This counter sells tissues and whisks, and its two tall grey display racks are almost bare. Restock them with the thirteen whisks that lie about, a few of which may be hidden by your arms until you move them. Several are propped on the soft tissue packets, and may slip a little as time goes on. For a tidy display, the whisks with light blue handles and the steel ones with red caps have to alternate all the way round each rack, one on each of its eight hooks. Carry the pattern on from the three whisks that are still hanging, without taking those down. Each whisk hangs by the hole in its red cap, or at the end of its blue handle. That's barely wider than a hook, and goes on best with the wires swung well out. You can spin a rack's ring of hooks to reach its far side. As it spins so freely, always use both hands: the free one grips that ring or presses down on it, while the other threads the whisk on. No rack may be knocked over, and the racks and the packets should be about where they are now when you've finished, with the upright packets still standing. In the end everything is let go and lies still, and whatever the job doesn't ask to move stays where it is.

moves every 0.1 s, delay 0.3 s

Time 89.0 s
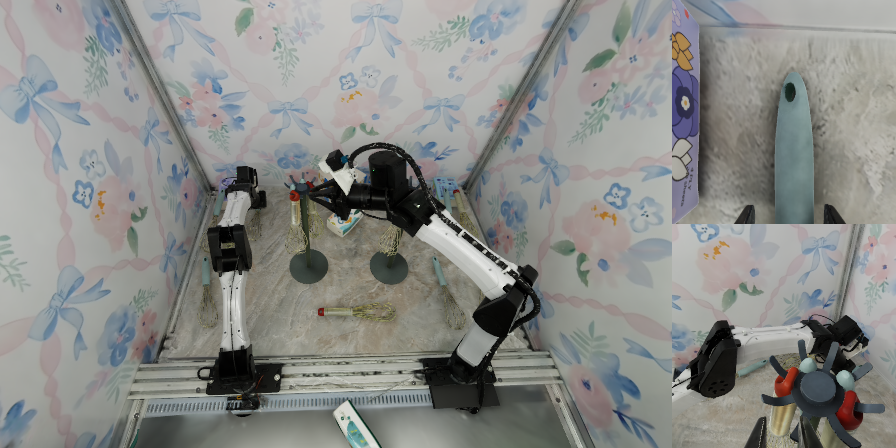C553 R486626364408525530532503595019 L422723441496584554599499510040

R511487507502502502500 L501504507503501499500
R509490506502502502500 L501505507
R508494506 L501505507
R508495508 L501505507
R508496509501502501500 L501504507
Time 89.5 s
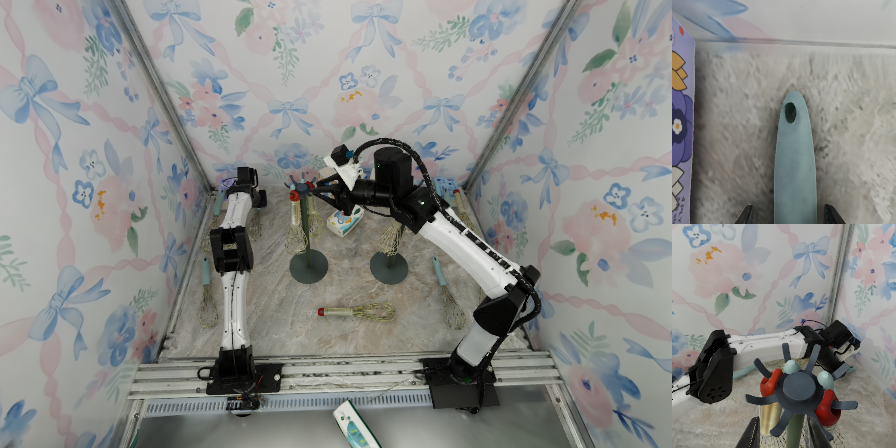C553 R489625366409524533534502594025 L422724444496582557599498510040

R506496509 L501503507
R504496506 L501502507
R503496504 L501501506
R502497503 L501500505
R502497502 L502500504
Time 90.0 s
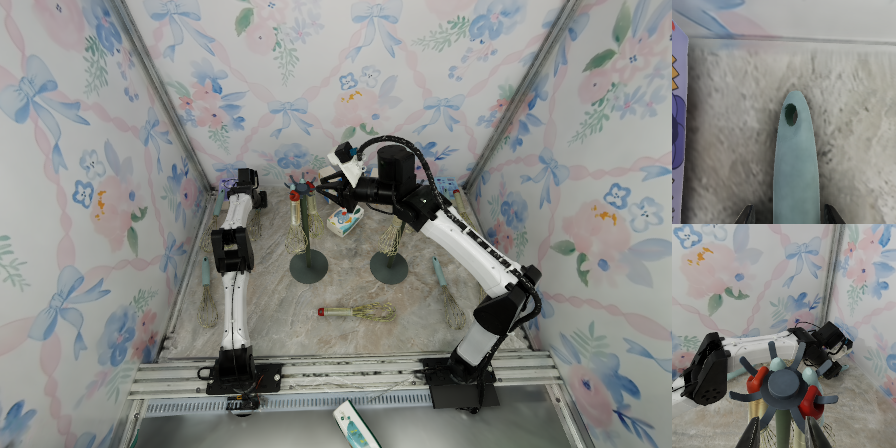C553 R491624369409523535537502593025 L422726445496582557599498510040

R502497502 L502500504
R502497502 L501501504
R502497502 L501500503
R501497501
R500497500
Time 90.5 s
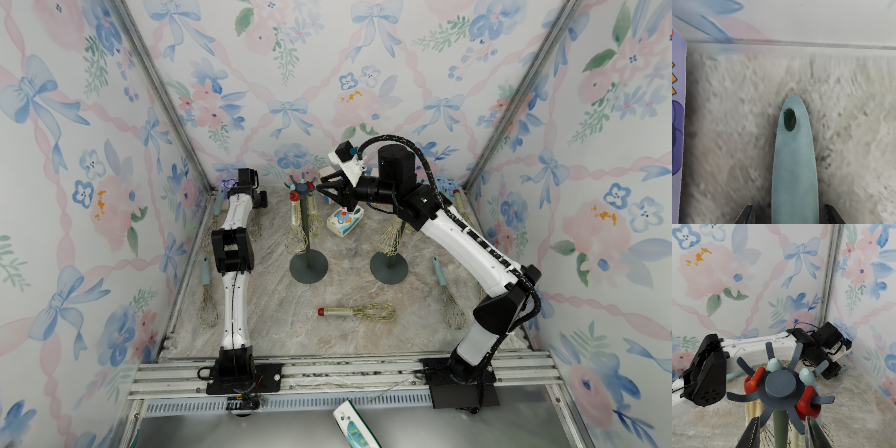C553 R491624369409523535537502593025 L422726446496581558600498510040

hold
hold
hold
hold
L499500499499500500460
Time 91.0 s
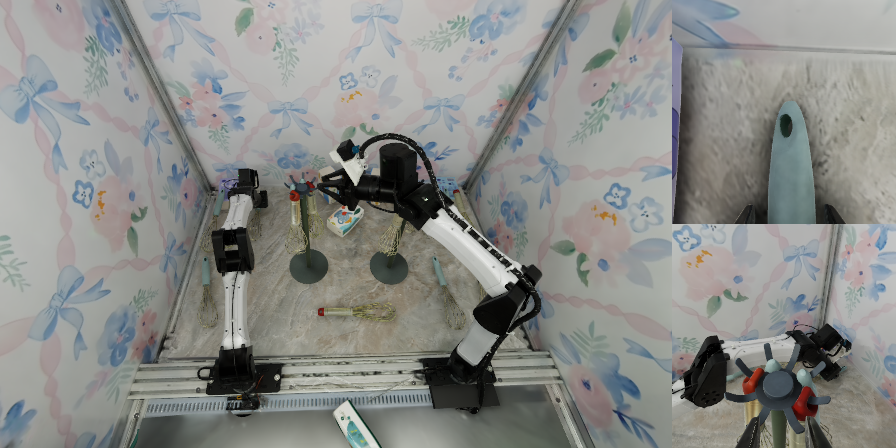C553 R491624370409523535537502593025 L422726446497581559600497509040

L499500499499500500460
L500500499499500500477
L500502498499500500477
L501502498499500500477
R499504503 L500486500502500500490
R497508505499501499500 L500471501504500500490
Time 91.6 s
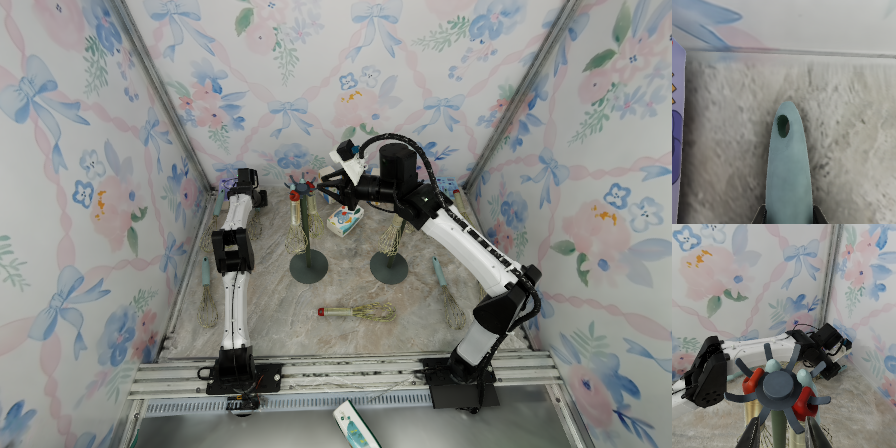C553 R491624370409523535537502593025 L422726447497580559600497509024

R497509505 L500470501504500500490
R497513505498501498500 L501457493504500500490
R498512505498501498500 L501444485503500500490
R498511505498501498500 L502432480
R498510505 L501435489506500500490
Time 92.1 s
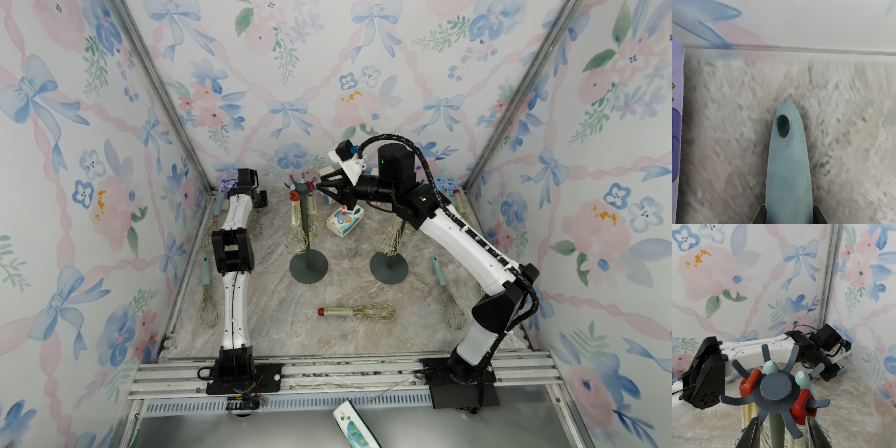C553 R491625371409523535537502593025 L422726446497581559600497509024

R498511505498501498500 L501437487506500501490
R499511505498501498500 L502444481504501501490
R499511505 L503447473
R499509505 L502452479503501501490
R500507504 L503448478506501501490
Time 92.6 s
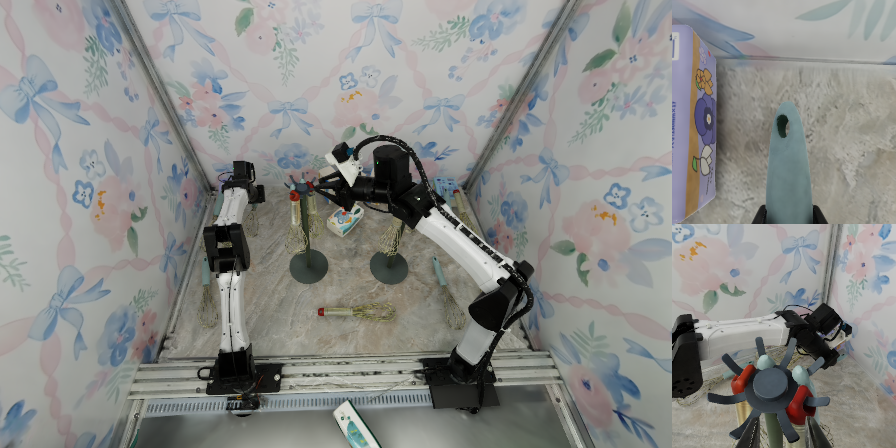C553 R489628372410525535537503593025 L423713441497581559600497509024

R500506503 L505448475508502502490
R501505502 L506447469508502503490
R501505502 L505449481510502503490
R501505502 L506446483514503504490
R501505502 L508449479515503504490
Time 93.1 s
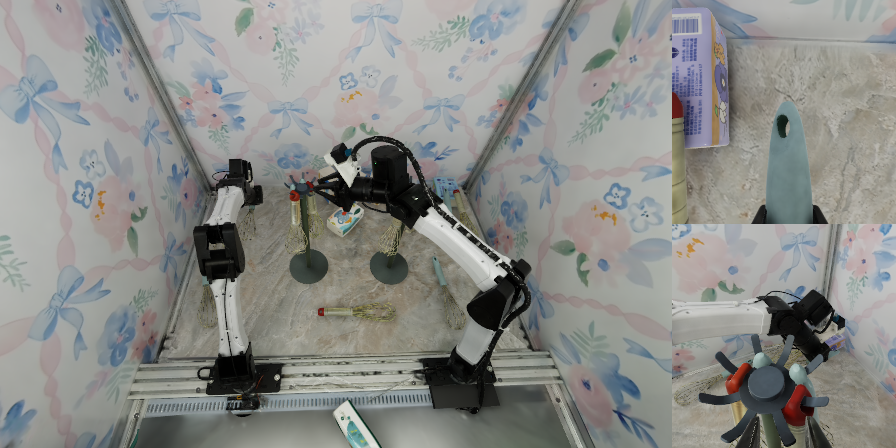C553 R489629373410525535537504593025 L424703429497583556600498508024

R501505502 L510452470515504505490
R500505501 L508453481515503504490
R500505501 L508448484517503505490
R500505500 L510449482517504505490
R500503500 L512452471516504506490
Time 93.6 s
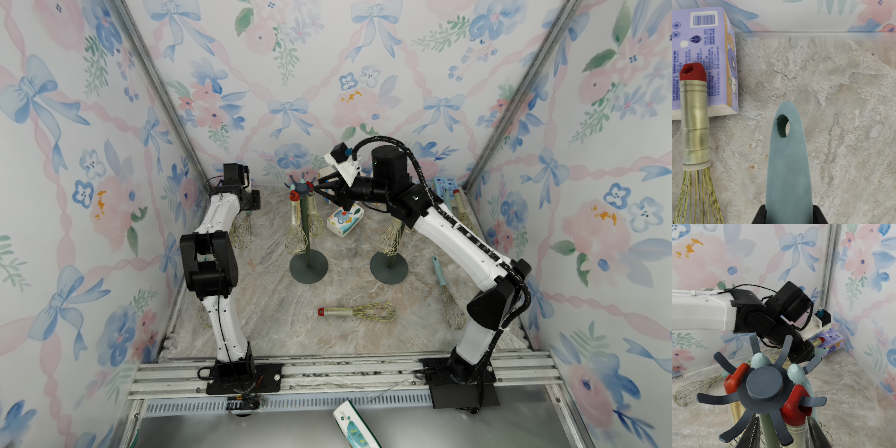C553 R489629373410525535537504593025 L426694416497579561600500505024

L511456479514504505490
R499500497499499499487 L511453480516504505490
R499500494499499499487 L511454479516503505490
R498500491499498499492 L514457469515504506490
R499500491 L512460477514503505490
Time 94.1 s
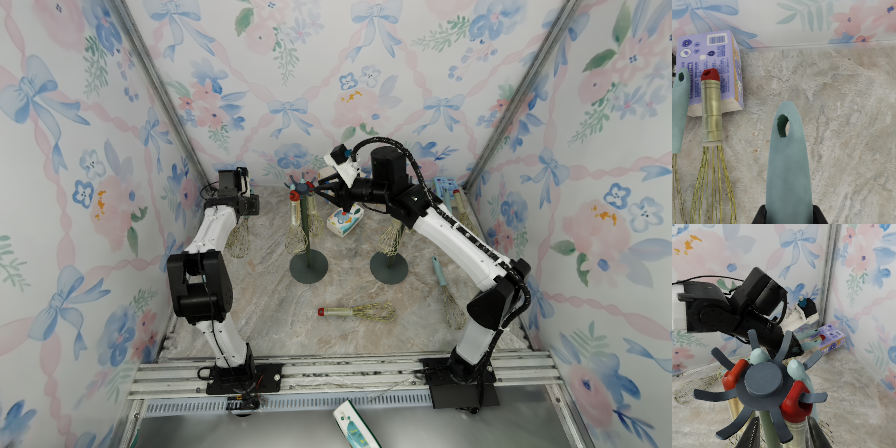C553 R489630373410526535537504593023 L429683406497572569600503501024

R499500490 L512457478515503505490
R498500488 L512458476515503505490
R498499485499498499500 L516460468514503506490
R498496485 L513463476513502505490
R499493486 L513461476514502505490
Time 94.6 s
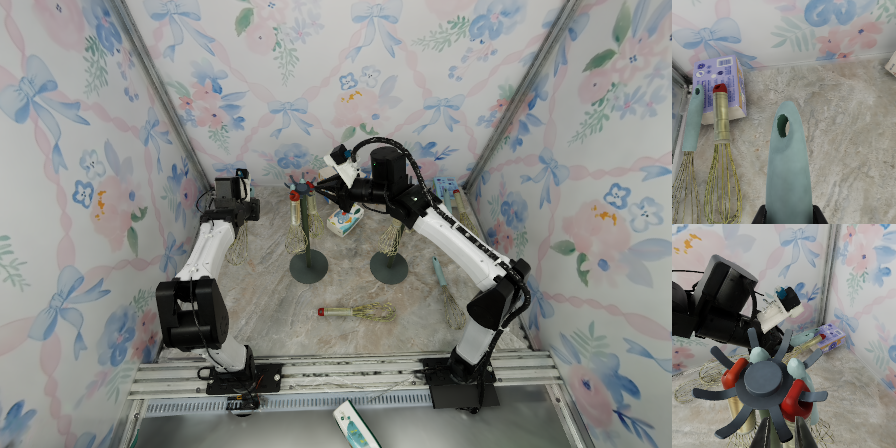C553 R489631373410527535537504593013 L433673396497564577600508498024

R500491487 L513464475514502504490
R500491488 L516465467513502505490
R500491487 L514467475512502504490
R501490488 L514465475513502504490
R501490490 L514470472511501504490
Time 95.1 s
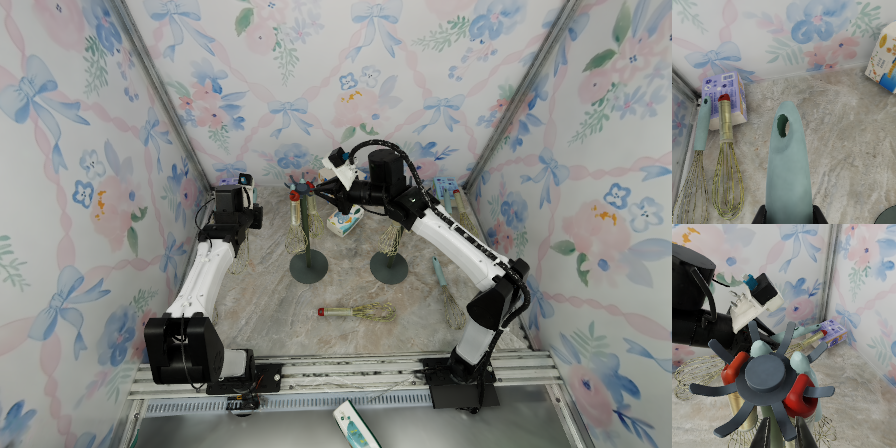C553 R488633373410528534537505593013 L439665385497556583599513494024

R501492494 L516471466511501505490
R501496498 L513473473510501504490
L511473472510500504490
R500501502 L513477471509500504490
R500501501 L517477466509500504490
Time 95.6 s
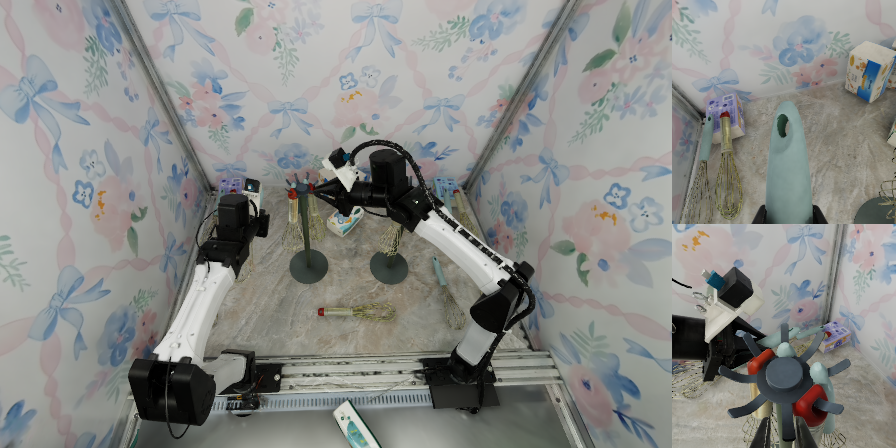C553 R489630369410528533536504593013 L447654375500546589598518491024

L512479472508500503490
L509477473509498503490
L510479472509498504490
L516476466509499504490
L508480473508498503490
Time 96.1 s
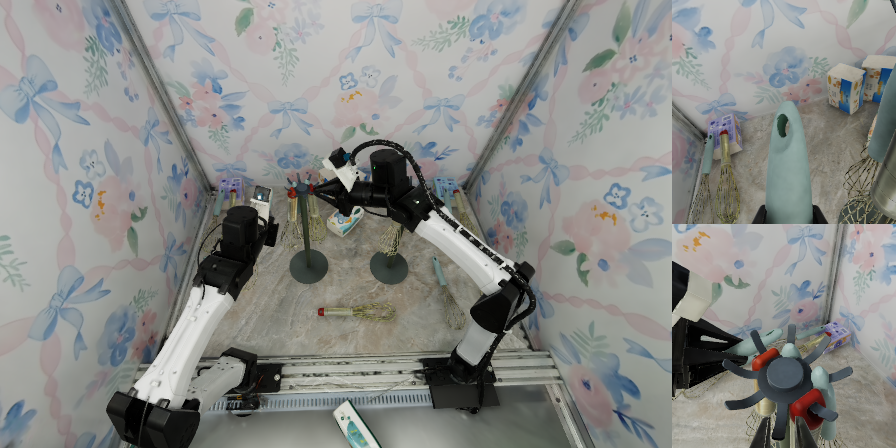C553 R489630369410528533536504593013 L455646365502537593597523488024

L505478473508497503490
L506476473509496503490
L513471467511498503490
L505471473510497501490
R499501501500500500487 L499470480511495500490
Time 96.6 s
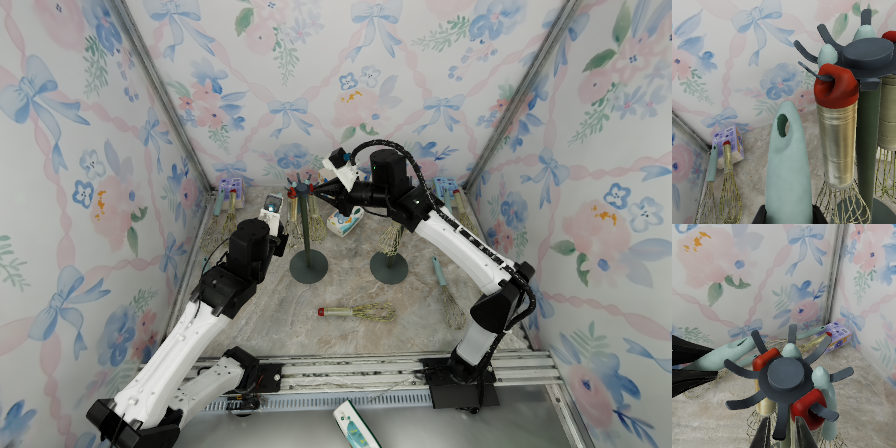C553 R489630369410528533536505593013 L464640356505531595595529486024

R499501501500500500487 L498472485511494500490
R500501502500500500494 L504474485511496500490
R500501502500500500494 L505473486511497499490
R499501501500500500494 L499476492509495498490
L494481499507495497490
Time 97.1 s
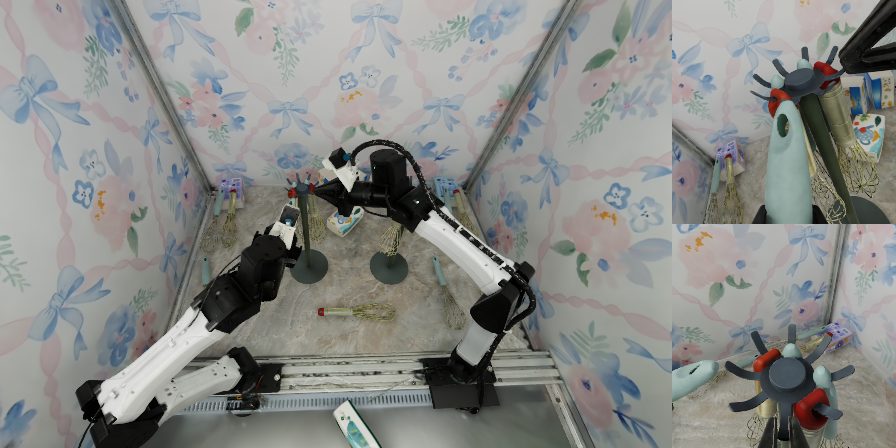C553 R488630369410528533535505594006 L472635347507524597592536484024

R499501501 L492485505506495496490
R500502502 L492487506505496495490
R499502501 L493489507505497495490
R499502501 L496492507504499495490
R499502501 L497493506504500495490
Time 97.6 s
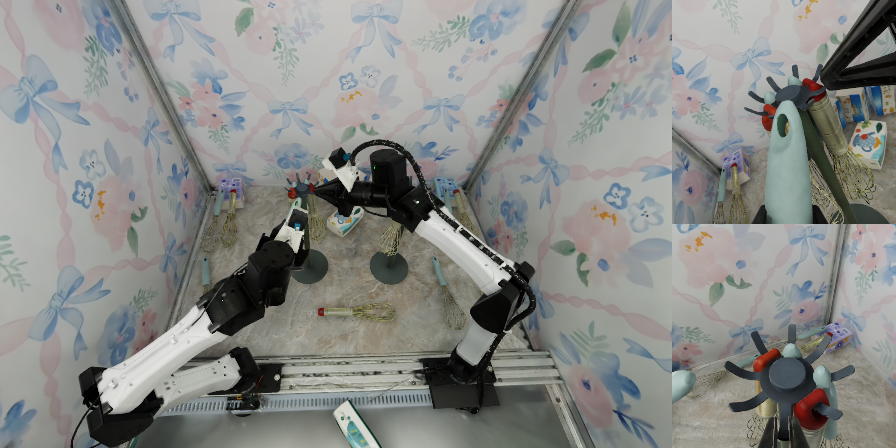C553 R488630369410528533535504594006 L475632346505520598591540487024

R499502501 L499495505504501496490
R499502500 L500496503504501497490
R499502501 L500496501503501497490
R499502501 L499494499503501497490
R499502501 L498494498503500497490
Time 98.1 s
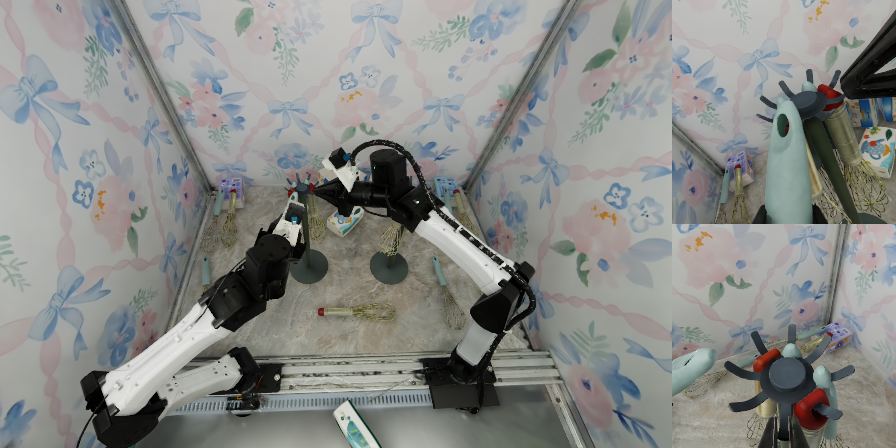C553 R488630369410528533535504594006 L473632350503518598592538490024

R499502501 L498494498503500497490
R499502501 L498494498503500497490
R499502501 L498494498503500497490
R499502500 L497495498502500497490
R500502501 L498496498
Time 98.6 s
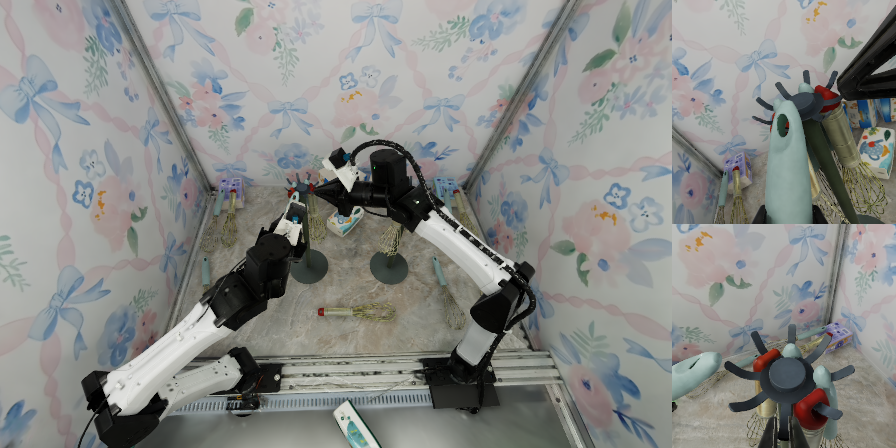C553 R488630369410528533535504594006 L474632350504518598592538489024

L499498499
hold
hold
hold
R500501499 L498502502500499501490
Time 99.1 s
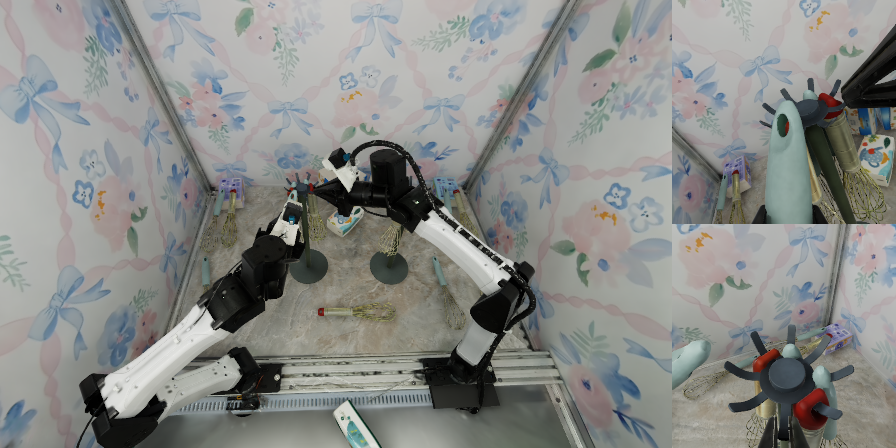C553 R488630369409527533535504594006 L473630350505515599593536490024

R500500500 L495503503499497501490
L496503504
L497503503
L499505504499498502490
L501508506498498502490
L502510507497498503490
L502510507497498503490
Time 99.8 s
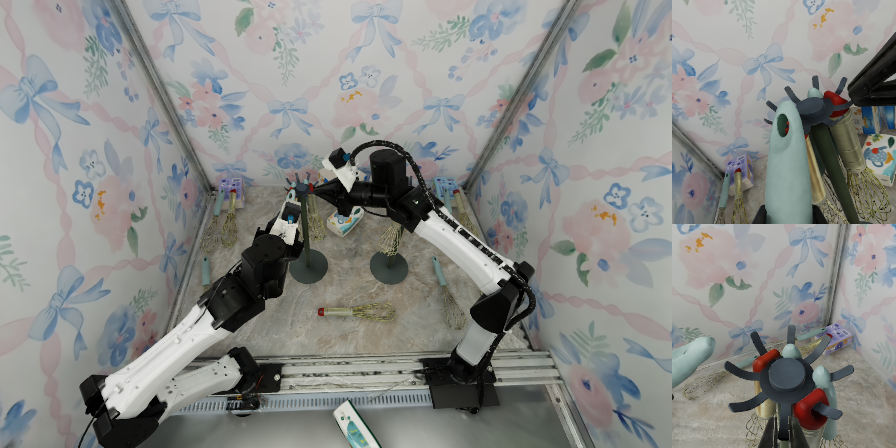C553 R488630369409527533535504594006 L472631350503515599593536491024

L502509506498498503490
L501508506498498503490
L501510506497498503490
L501511507497498503490
L501511505496499504490
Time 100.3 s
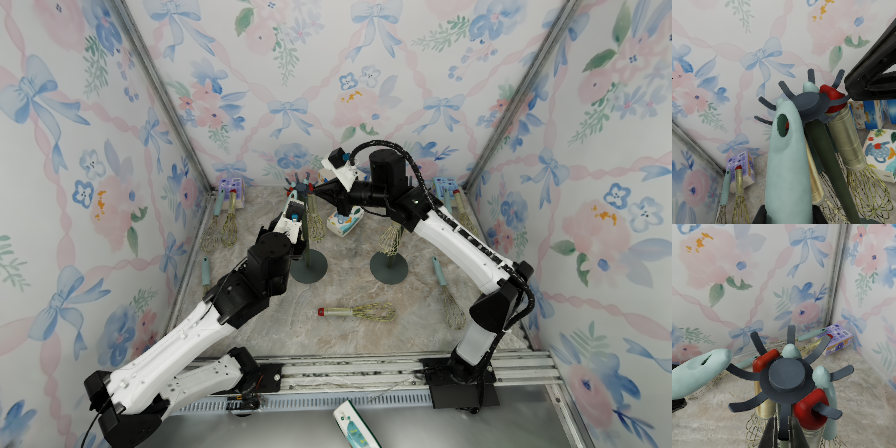C553 R488630369409527532535504594006 L473633352502517599592538492024

L501512504496499504490
R501500498 L502512504496499504490
R501500498 L502512504496499504490
L502512503496499504490
L501511502496499504490
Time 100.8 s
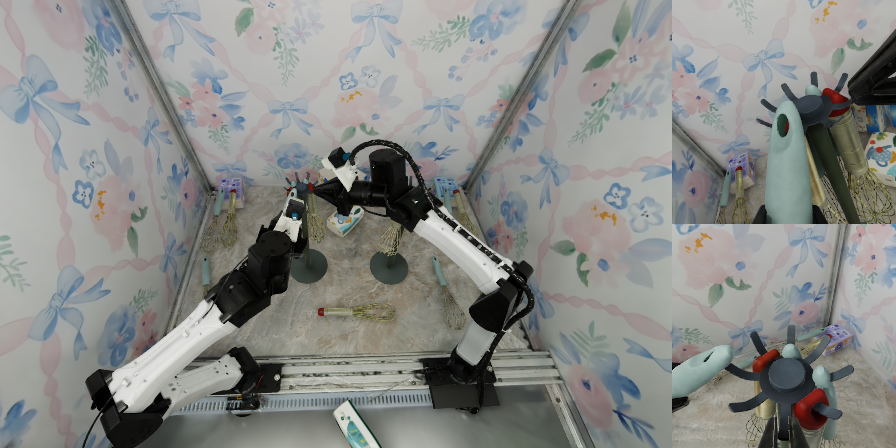C553 R488630369409527533535504594006 L473632353501516599593537493024

L500509501497500504490
L499509501497500503490
L499509500497500503490
L499509500497500503490
L500507500498500503490
L501496498
L500492496502501497490
L500492497502501497490
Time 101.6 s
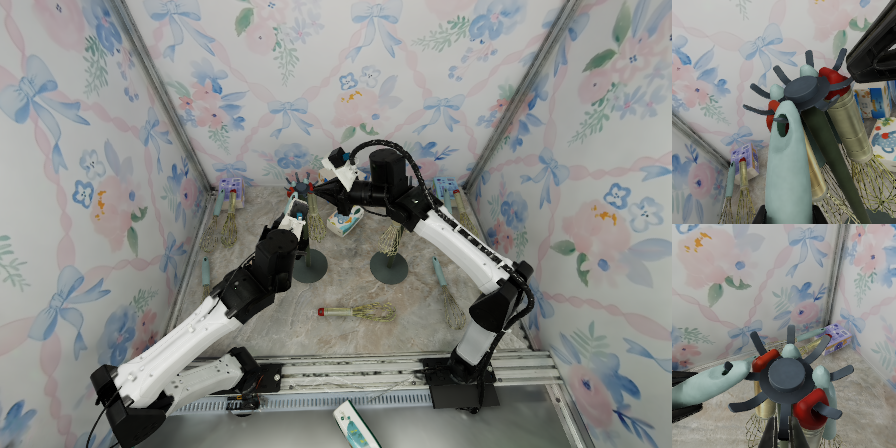C553 R488630370409527533535504594006 L473637354498521598591542493024

L501492498502501497490
L501493499502501497490
L501493499502501498490
L500493499502500498490
L500494500502500498490
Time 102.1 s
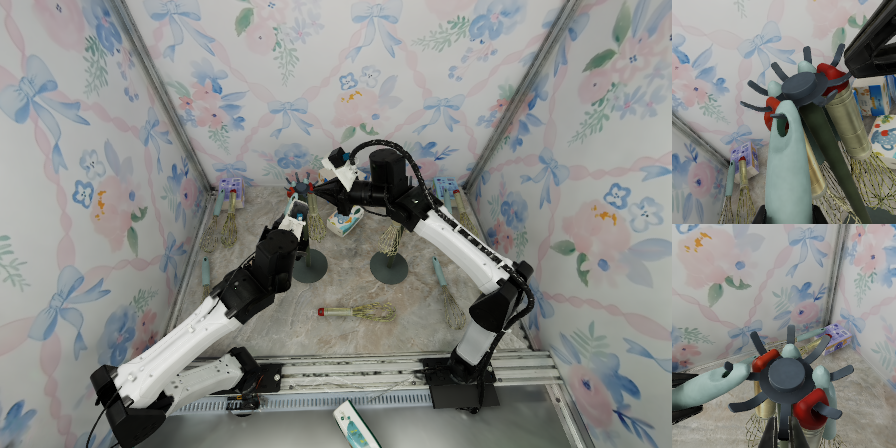C553 R488630370409527533535504594006 L473637354498522598590542492024

L501495500
L501495501
L501497503506503496490
L501500505511506493490
L502503506515508491490
L503502509519509491490
L505503511520507492490
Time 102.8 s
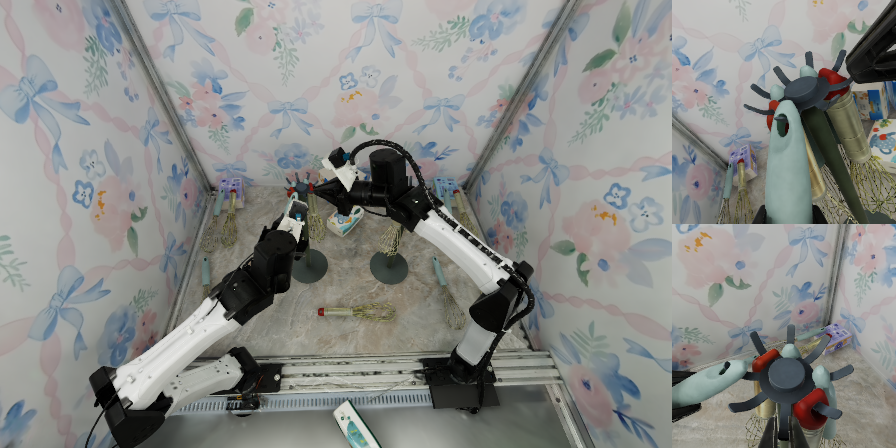C553 R488630369409527533535504594006 L473637354500519598591540492024

L506503511522505492490
L506501511522503492490
L505501511523501491490
L505500511522501492490
L503498509522500492490
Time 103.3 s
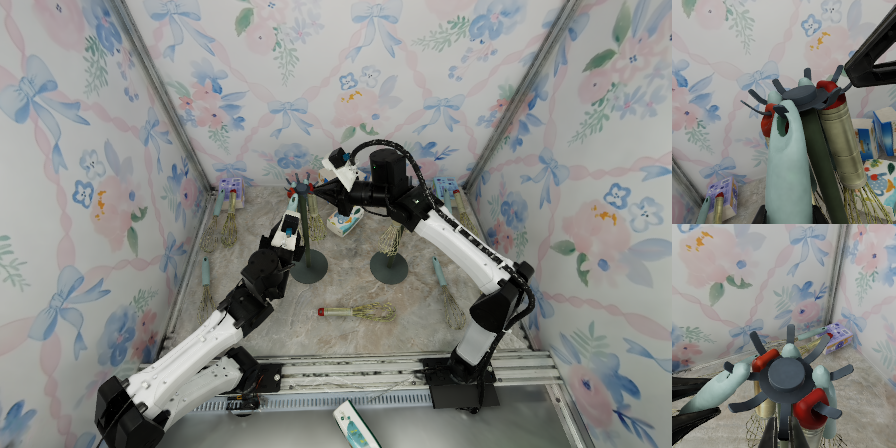C553 R488630369409527532535504594006 L473640356509499600595531492024

L501496505516500495517
L499495501511500498517
L498494498506500500516
L498497499503500501500
L499504502
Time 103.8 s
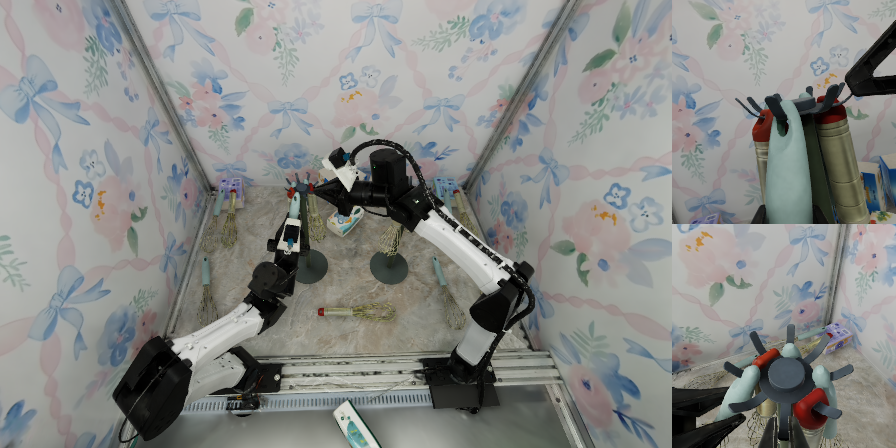C553 R488630369409527532535504594006 L475643360508474596598521497025

L500506502499500503500
L500507502499499503500
L496507488498500503500
L492506474
L491503471
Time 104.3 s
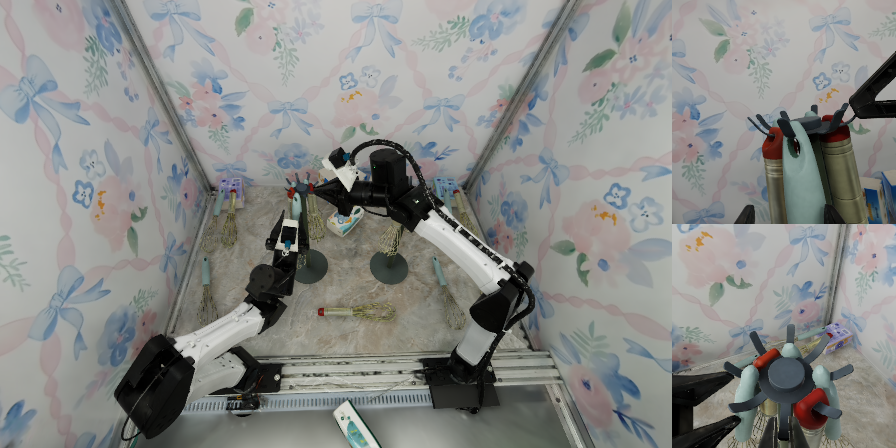C553 R488630369409527532535504594006 L474640359508468594598519498040

L482507484492498499500
L472520501484496500500
L475527508481496501500
L477530518479497500500
L483532526477500499500
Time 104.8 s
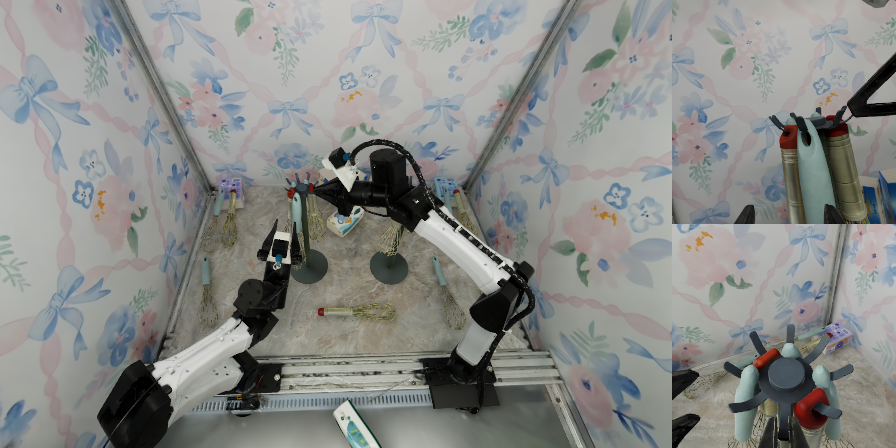C553 R488630369409527532535504594006 L470639351509467594598519498040

L482529531478500498500
R500500500500500500514 L482527530478501496500
R500500501500500500507 L482526529478502495500
R500500501501500500505 L482523528479502494500
R499493501505500502500 L482522528479502494500
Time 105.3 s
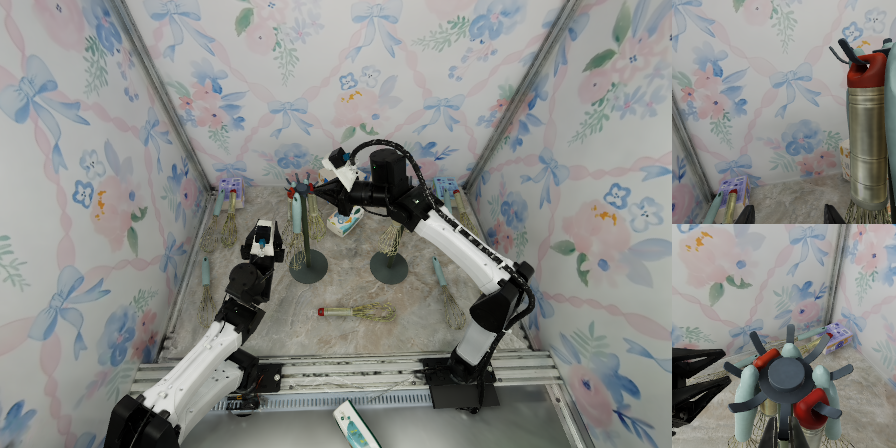C553 R488630369409528532535505594007 L457648359500489599598520503040

R498491502506499502500 L483522527479502494500
R498490502506499502500 L483521526480501494500
R499487502507499503500 L481520526481500494500
R498488501506499502500 L480521526481500494500
R499490500504499502500 L479519525481499494500
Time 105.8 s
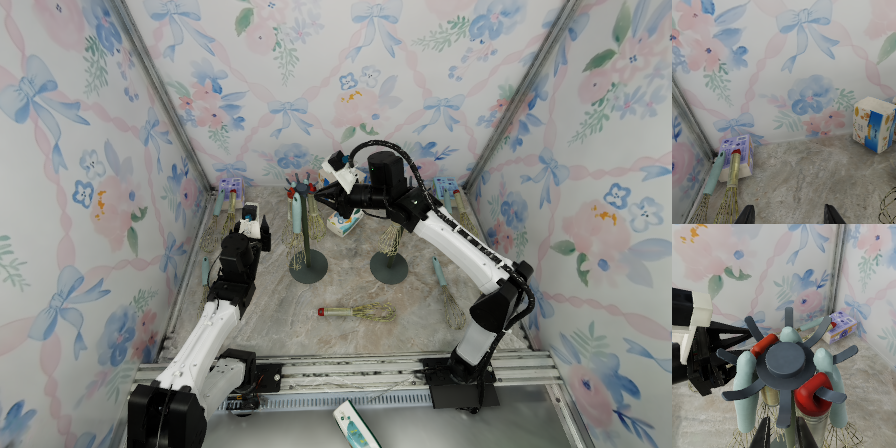C553 R489633369410531532536509593013 L445657371496515599599516501040

R500494500 L479519525481499494500
R500495500 L479518525481499495500
R500496499 L478518524482498495500
R500496498 L478520524481498495500
R500498499 L477521524480498496500
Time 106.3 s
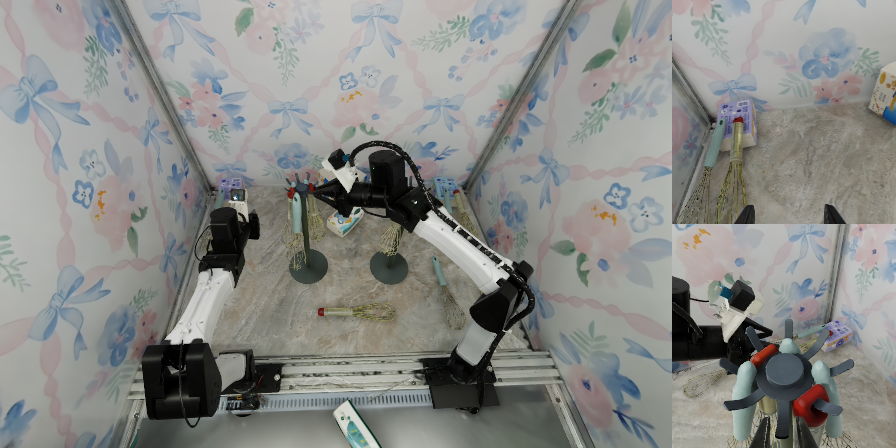C553 R488631369410528532535505594013 L435665383495538593599510501040

L477520523480498496500
L476522523480498496500
L476524521479498497500
L477524520479498497500
R498502497 L477525519478498497500
